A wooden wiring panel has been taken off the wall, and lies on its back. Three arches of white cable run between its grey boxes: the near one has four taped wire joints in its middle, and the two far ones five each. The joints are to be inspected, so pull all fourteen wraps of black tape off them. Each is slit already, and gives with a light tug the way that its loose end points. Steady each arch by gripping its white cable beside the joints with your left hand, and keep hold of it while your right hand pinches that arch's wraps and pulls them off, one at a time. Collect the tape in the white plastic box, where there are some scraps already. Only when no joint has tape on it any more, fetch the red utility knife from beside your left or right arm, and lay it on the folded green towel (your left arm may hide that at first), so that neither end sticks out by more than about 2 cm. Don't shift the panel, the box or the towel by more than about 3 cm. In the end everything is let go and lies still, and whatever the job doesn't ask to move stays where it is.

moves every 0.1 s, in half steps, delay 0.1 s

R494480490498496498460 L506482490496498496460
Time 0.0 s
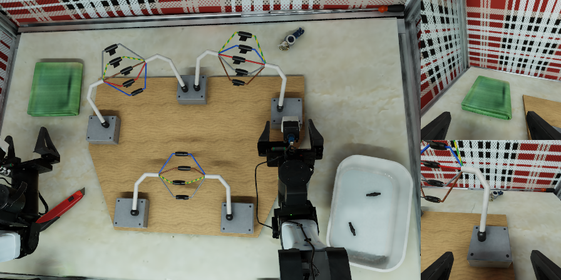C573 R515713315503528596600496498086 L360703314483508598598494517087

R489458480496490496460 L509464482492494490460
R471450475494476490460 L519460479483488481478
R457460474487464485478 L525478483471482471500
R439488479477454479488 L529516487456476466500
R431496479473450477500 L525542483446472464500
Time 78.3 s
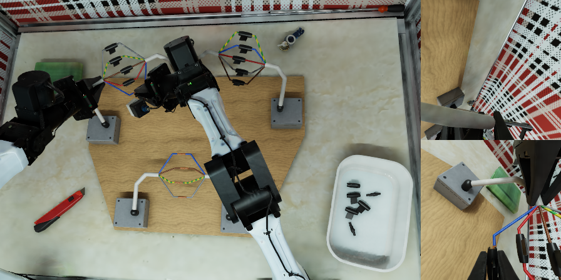C573 R425713339412546509472433569010 L405702345536560572472434569010

R514474489
R512476489
R508478496
R502484500
R500494502
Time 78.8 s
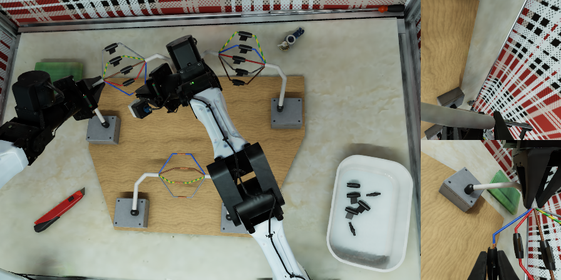C573 R427711337411545507472433568010 L405702345536560572472434569010

hold
R500504502
R500504502
R498504502
R498502504
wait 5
R520492493500504498491
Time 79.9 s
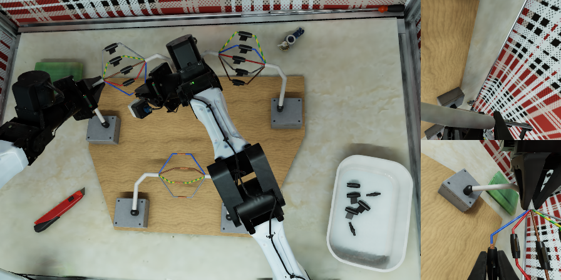C573 R427710337411545508472432568010 L405702345536560572472434569010

R539482484498506496491
R563478471494514492491
R576468466496520492491
R582470462496524490491
R580480462494526490491
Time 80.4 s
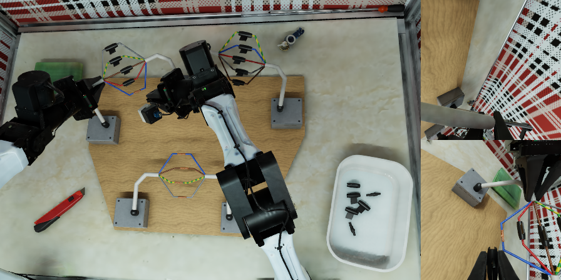C573 R436708331413548511474436572010 L405702345536560572472434569010

R578490466491526488491
R578498466489526488491
R580500464489528488491
R582502460489528486491
R580502460489528486491
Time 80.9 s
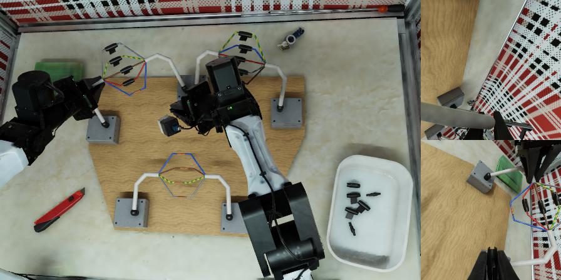C573 R452705323418553521481440578010 L405702345536560572472434569010

R580504460489526486491
R582510456485528487491
R584516452483526487491
R584516450481526487491
R584516450481526487491
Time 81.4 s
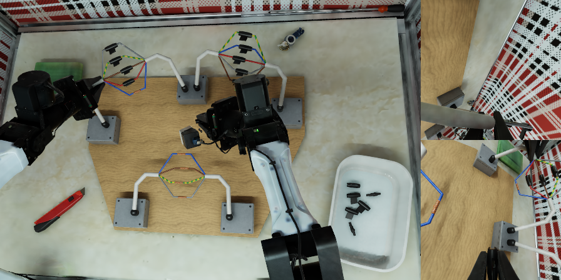C573 R468704315426559532490444582010 L405702345536560572472434569010

R584518448481526487491
R581520444481526487491
R583520442481526487491
R581520442481524487491
R581520442481524487491
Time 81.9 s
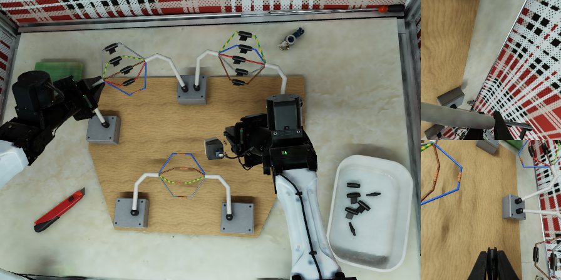C573 R484703306435565539501449586010 L405702345536560572472434569010

R581524440481522487491
R579526436479522487491
R579526434479522487491
R577524434479520487491
R577524432479520487491
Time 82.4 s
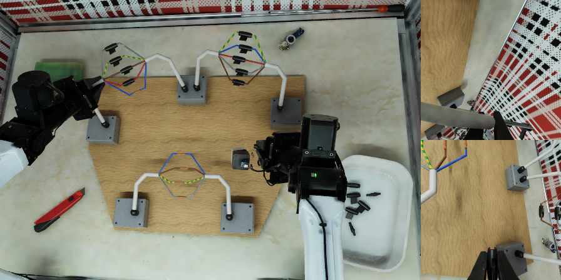C573 R500704298447571546514454588010 L405702345536560572472434569010

R575526432479518487491
R575528430477518489491
R573528430477518489491
R571528429477518489491
R569528427477516489491
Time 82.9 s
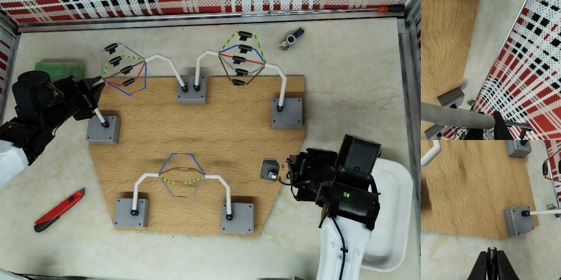C573 R517704289460577549526459587010 L405702345536560572472434569010

R567528427478516491491
R565532427478516491491
R563532429478516491491
R561532429478516491491
R559540429478516493491
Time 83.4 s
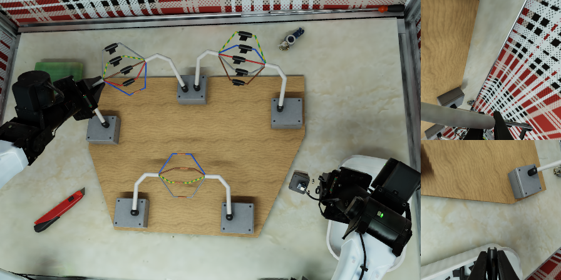C573 R534707279473583548537463585010 L405702345536560572472434569010

R555550429478516493491
R551556432478516493491
R543568438478514493491
R541576444480514493491
R540582448480516495491
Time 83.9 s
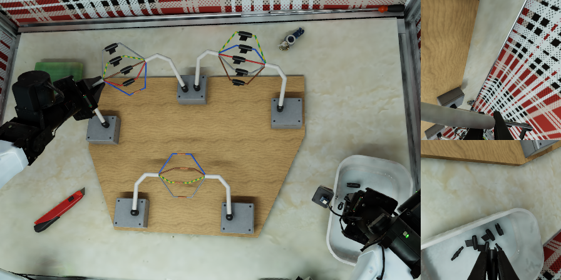C573 R546714268485588545548467581010 L405702345536560572472434569010

R540586452482516493491
R538586458484514493491
R527564469488508495491
R519550477490506494491
R515538481492504494491
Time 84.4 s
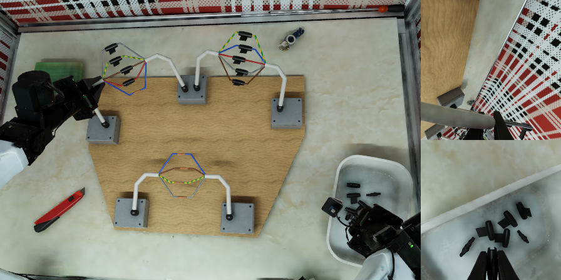C573 R553728261493592539556471578010 L405702345536560572472434569010

R509538480490504498491
R505536478490504500491
R499530482490502502516
R493526484492500502516
R489522484492500504513
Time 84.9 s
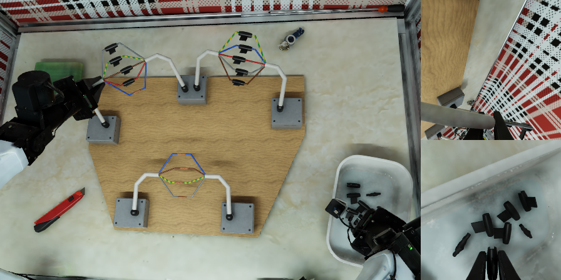C573 R556731260498592539556469577018 L405702345536560572472434569010

R487520485490500506500
R481494485492498506500
R475470485492496506500
R458432500498484506500
R443404517502474504500
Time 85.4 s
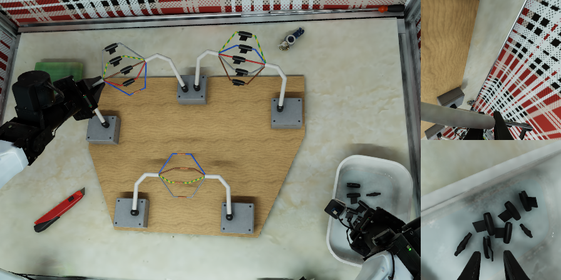C573 R556729260498592539556468577024 L405702345536560572472434569010

R415402532506466508500
R394414537507464516500
R387444531505468520500
R395462529503476522500
R405472527503482520500
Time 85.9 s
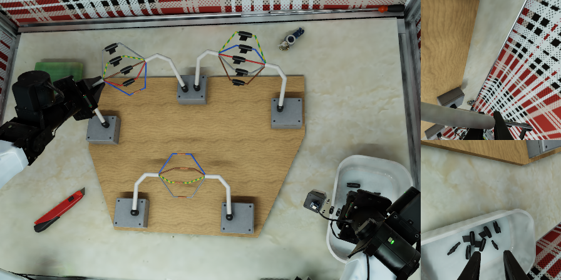C573 R543711269490588546536460584024 L405702345536560572472434569010

R411476532505484516500
R416476536507486514500
R420476540509488512500
R424480544509488512500
R424482546511488512500
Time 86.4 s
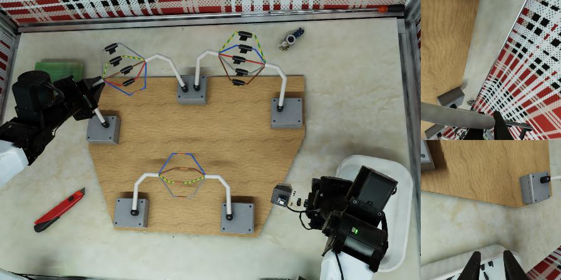C573 R525707277477585547524458587024 L405702345536560572472434569010

R426482548511490512500
R426484550510490510500
R424488550510490510500
R428490551510490508500
R430490553510490506500
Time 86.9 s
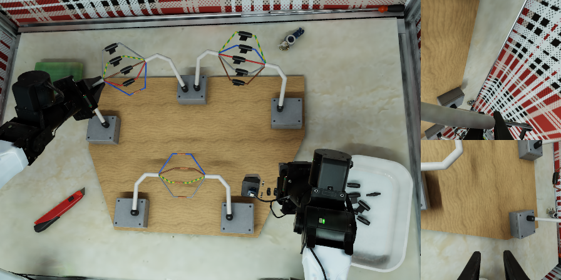C573 R508704285466579550514452586024 L405702345536560572472434569010

R433490555510490506500
R433486557512490505500
R431480561514490505500
R429476563516490505500
R429476563518490505500
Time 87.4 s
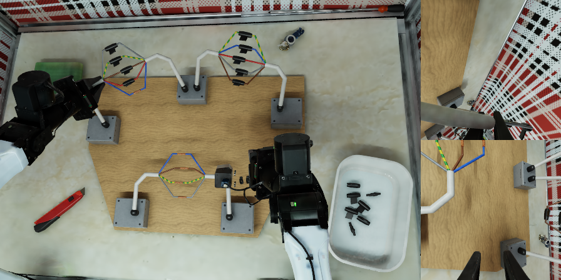C573 R493704293456575549506447585024 L405702345536560572472434569010

R429478563518490505500
R427478564518488505500
R425478564518488505500
R423476564518488505500
R423476562518486505500
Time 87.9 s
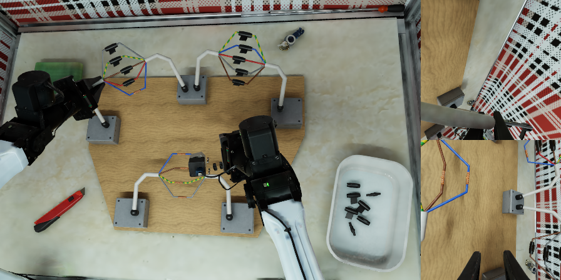C573 R478702302448569550497440580024 L405702345536560572472434569010

R423476562518486505500
R423478562516486505500
R419480560516484505500
R419482558516484505500
R417484556518482507500
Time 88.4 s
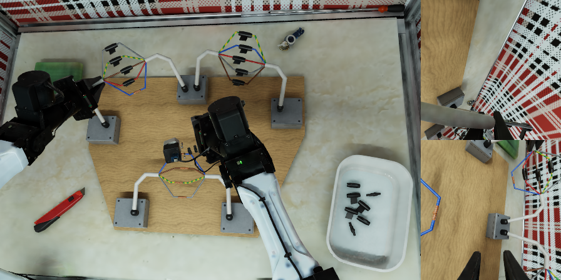C573 R463700313440564549491434574024 L405702345536560572472434569010

R414484554518480507500
R414484552518478507500
R412484552518478507500
R412486552518478507500
R412490550518478505500
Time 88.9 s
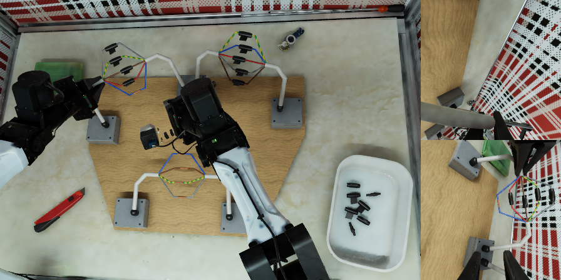C573 R447698323432557547485427567024 L405702345536560572472434569010

R414496550518476505500
R422502546516478505500
R432506539514480505500
R443508531512484503500
R457504520508488502500
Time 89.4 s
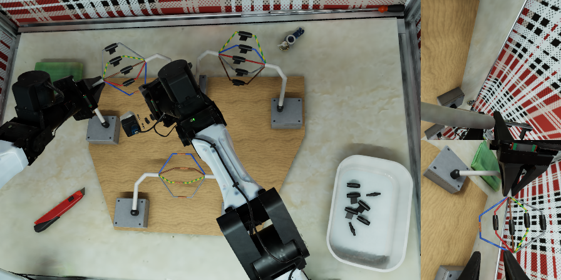C573 R434698332425551543480421558024 L405702345536560572472434569010

R465506518508490502500
R469512517506492502500
R471520517504494500500
R473524515
R475520515
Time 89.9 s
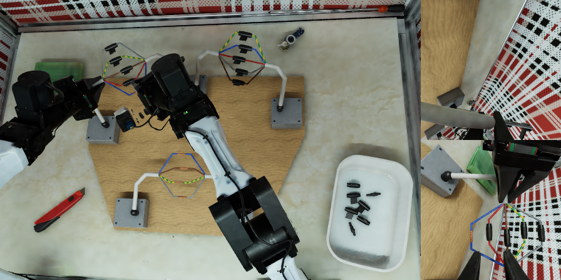C573 R429699336423549541479419555024 L405702345536560572472434569010

R477516515
R477518515
R479520513
R480518509
R484514507
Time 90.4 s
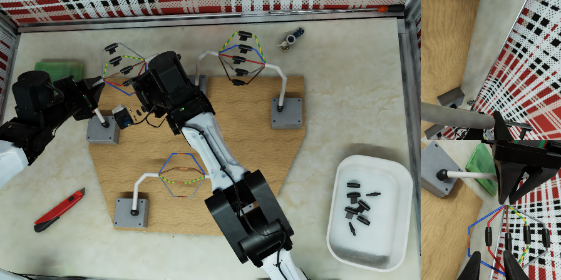C573 R427701338423549541478419555024 L405702345536560572472434569010

R486510505
R488510505
R486510505
R488512505
R490510504
R494508502
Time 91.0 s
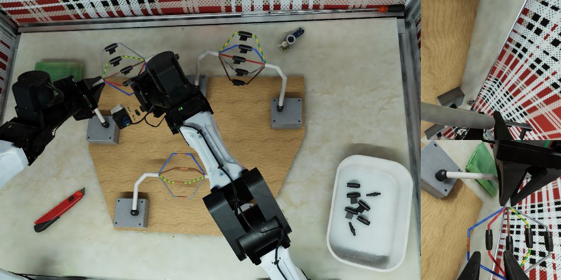C573 R426702338423549541478419554024 L405702345536560572472434569010

R498502502
R498498502
hold
hold
hold
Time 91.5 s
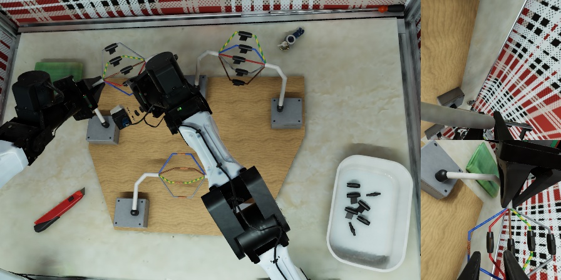C573 R425702339422548540478419554024 L405702345536560572472434569010

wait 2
R494512508
R487522515
R481528519
R481528521
R483520521
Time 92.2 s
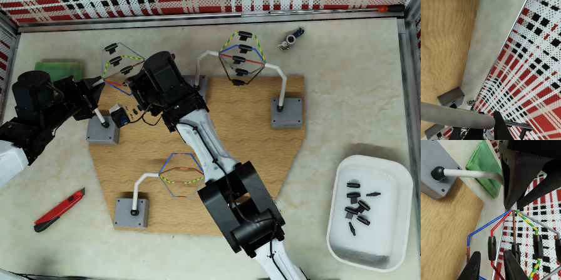C573 R423706341422549540477419554024 L405702345536560572472434569010

R485510521
R487506519
R489506517
R494506510498502500475
R498506502496502500475
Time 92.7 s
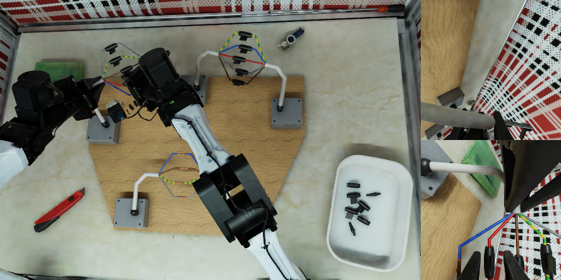C573 R419708344422548540477418553017 L405702345536560572472434569010

R500498502500502502491
R502498502498502502491
R502498502498502502491
R502496500494488510491
R504494496491474518491
R502492492489460527491
R501488486489454531491
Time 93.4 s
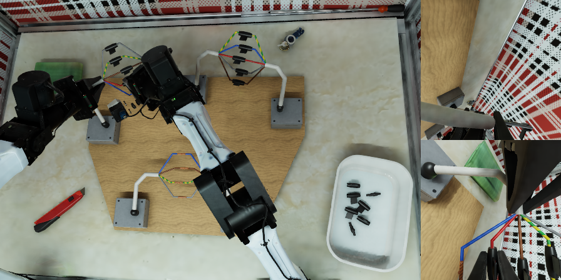C573 R419709344418546534477419554010 L405702345536560572472434569010

R505486484491452530491
R509482482491454528491
R513480481495468518491
R519480481498484510491
R523478481500494504491
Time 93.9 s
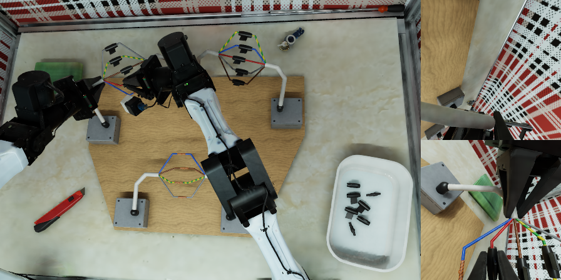C573 R419708343406533512478419554010 L405702345536560572472434569010

R527476481500496502491
R531474479498498498491
R531474479
R529474481494500498491
R525478483494498498491
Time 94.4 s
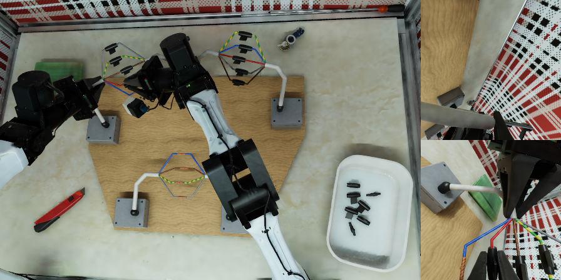C573 R421707343406533512478417552010 L405702345536560572472434569010

R519482483
R515478483
R513476485
R511476487
R508482492
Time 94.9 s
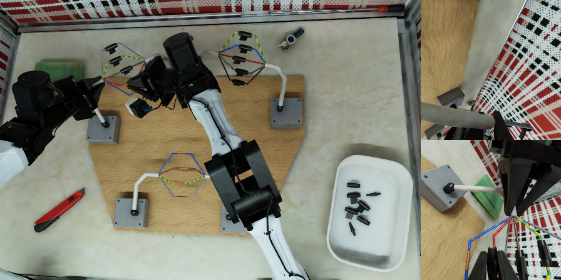C573 R423706342407534511477419554010 L405702345536560572472434569010

R504494494
R500504496
R500508498
R500506500
hold
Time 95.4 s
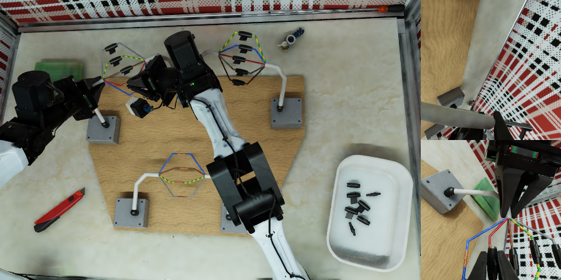C573 R424704340406533510477419554010 L405702345536560572472434569010

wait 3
R520492493500504500491
R539484482498508498491
R563478473496516496491
R575466476500522496491
R577466478500526494491
R577476480498530492491
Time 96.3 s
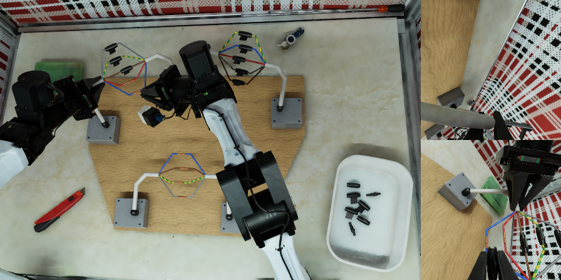C573 R434704333408537514478423559010 L405702345536560572472434569010

R577490480494532492491
R577498480492532490491
R579500482492532490491
R581498482492532490491
R581500480492532490491
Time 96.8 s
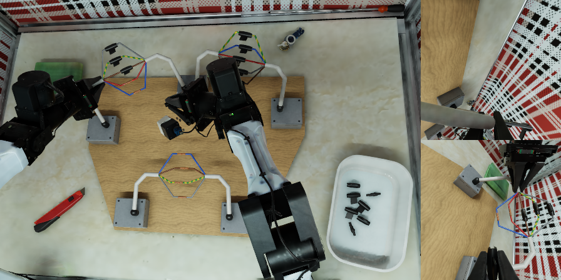C573 R450702326414543527484427566010 L405702345536560572472434569010

R581502478492532490491
R583508476490532490491
R583512474488532491491
R585514474485532489491
R585514472483532489491
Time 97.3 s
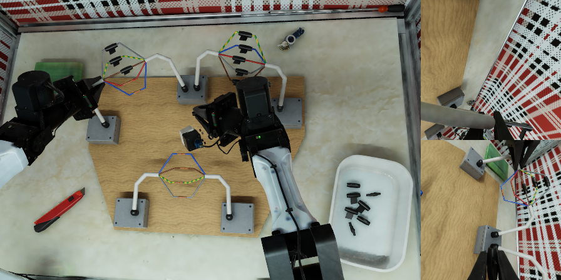C573 R466701319422548540493430571010 L405702345536560572472434569010

R583516470483530489491
R584518466483530489491
R584522464481530489491
R584522464481530489491
R584522464483530489491
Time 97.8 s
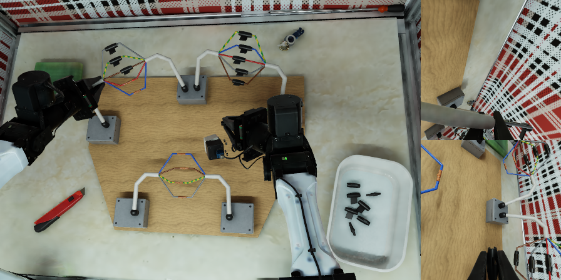C573 R483702312433555549502435576010 L405702345536560572472434569010

R584522462483530489491
R584524460481528489491
R584524460481526489491
R584526458481526487491
R582528454481526487491
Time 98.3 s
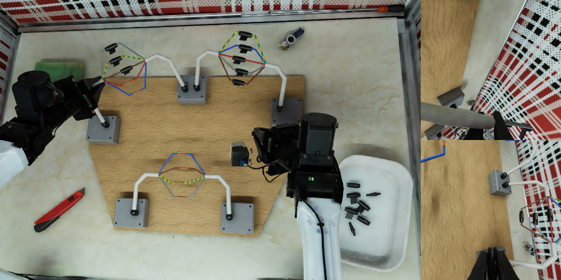C573 R500702305446561557514440578010 L405702345536560572472434570010

R582526452481524487491
R582526452481524489491
R582526454481524489491
R578530450481524489491
R578528450481524489491
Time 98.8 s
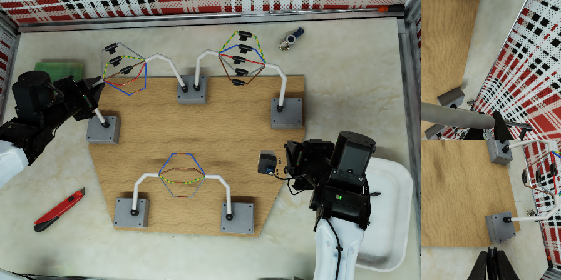C573 R516704297460568561525444579010 L405702345536560572472434570010

R578528450481524489491
R578528450479524489491
R578530450480522491491
R576530450480522491491
R576534452482522491491
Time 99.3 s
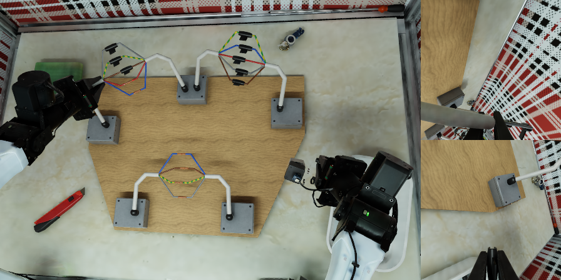C573 R533707289475575562537448577010 L405702345536560572472434570010

R574538452481522489491
R572542455479522489491
R568556453480524491491
R566568453478524493491
R564572455480524493491
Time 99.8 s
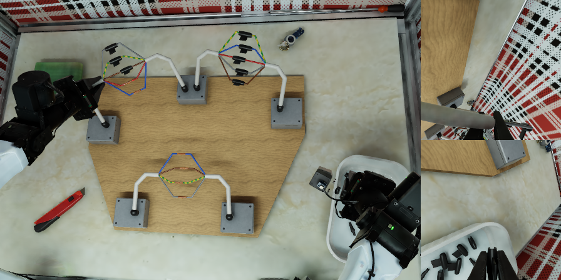C573 R547712280490580559547451574010 L405702345536560572472434570010

R562574463482524491491
R563574467483524487491
R557570471483522489491
R551558476485518489491
R545548482490516490491
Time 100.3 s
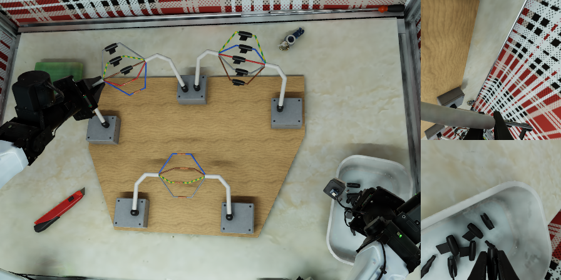C573 R557725273501586551555457571010 L405702345536560572472434570010

R537542484492514492491
R531540485492514494491
R524530489492510496516
R518524493494508498516
R512518495494506500513
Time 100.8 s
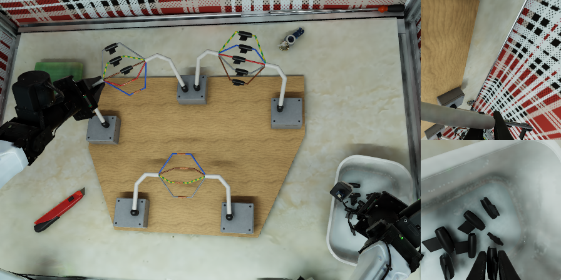C573 R561731271508587549557456569018 L405702345536560572472434570010

R508516494494506500500
R496492492494504502500
R486470493496500502500
R460438506500490504500
R441412523506480506500
